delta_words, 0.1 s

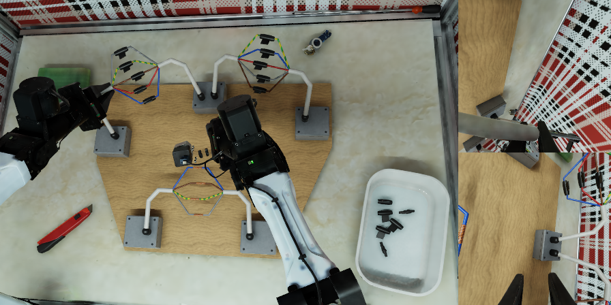R -146 793 264, -54 70 46, -9 -60 80, 25. L -388 790 373, 36 59 72, -29 -66 69, 10. Camera 942, -14 95 26, 99 14 0

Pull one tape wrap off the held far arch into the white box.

R left 45 up 11 away 23 tipaway 5 ccw 6 tipleft 2 open 1 L right 0 close 10
